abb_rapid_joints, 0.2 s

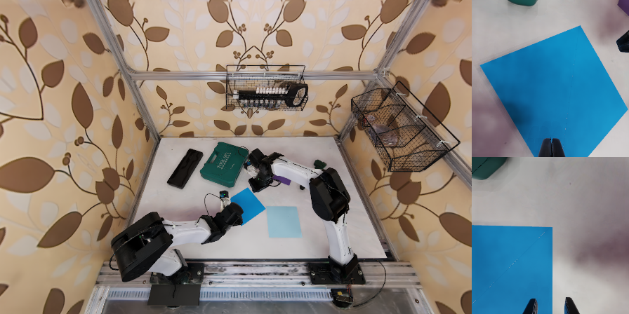R joints 36 124 97 -53 -7 3, 350 -17 52, 5 20 -98, 56 -82 -14, 22. L joints -53 81 25 7 -18 -55, 235 83 47, 63 -30 -72, 2 -92 39, 0. Camera -120 70 883, 63 1 -78, 0 -100 -1
T_ROB_R: MoveAbsJ [36.4,123.8,96.6,-53.3,-7.3,3.3], vmax, fine, tool0;
T_ROB_R: g_MoveTo 22.3;
T_ROB_L: MoveAbsJ [-52.9,80.8,25.1,6.6,-18.4,-55.3], vmax, fine, tool0;
T_ROB_L: g_MoveTo 0.0;

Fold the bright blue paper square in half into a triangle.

T_ROB_R: MoveAbsJ [36.9,124.9,93.9,-48.0,-7.2,3.7], vmax, fine, tool0;
T_ROB_R: g_MoveTo 21.9;
T_ROB_L: MoveAbsJ [-52.6,85.9,24.8,14.1,-18.2,-55.1], vmax, fine, tool0;
